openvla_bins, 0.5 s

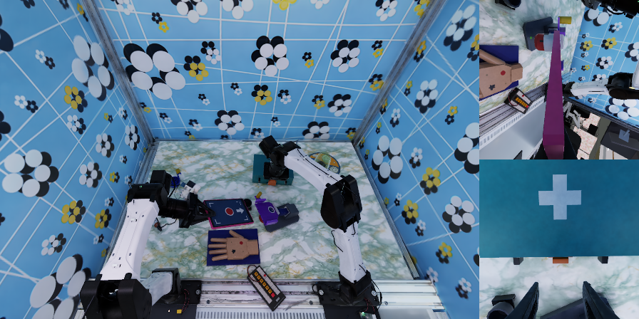R 152 79 952, 4 42 91, 99 7 -7, 44. L -92 177 689, 88 26 40, 45 -71 -54, 9. Camera 883, 0 -64 -77

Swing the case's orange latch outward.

128 128 128 128 128 128 122 128 128 128 127 128 128 0
